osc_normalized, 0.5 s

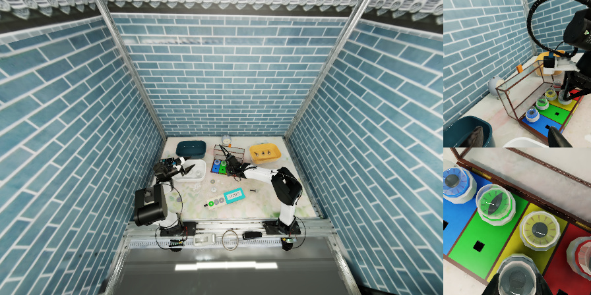R 369 -14 55, 54 19 -82, 32 -95 0, 31. L 339 242 208, 55 -83 0, -80 -53 -26, 57. Camera -107 61 891, 63 -1 -77, -1 -100 1

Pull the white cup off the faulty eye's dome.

[-0.005, -0.007, 0.250, 0.106, 0.086, -0.009, 0.58, -0.093, -0.396, 0.049, -0.088, 0.313, 0.013, -0.24]
